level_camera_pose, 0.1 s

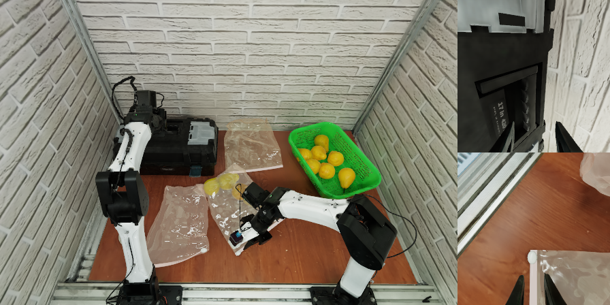R 60 839 276, -45 83 -33, -59 0 81, 21. L -261 676 696, -1 71 71, 0 -71 71, 41. Camera 895, 1 78 63, 100 -1 0
R515710319455583467441500581021 L435669424499571571500429571041

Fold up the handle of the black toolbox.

R515710319454582467441500581021 L437675428501571571502429571041
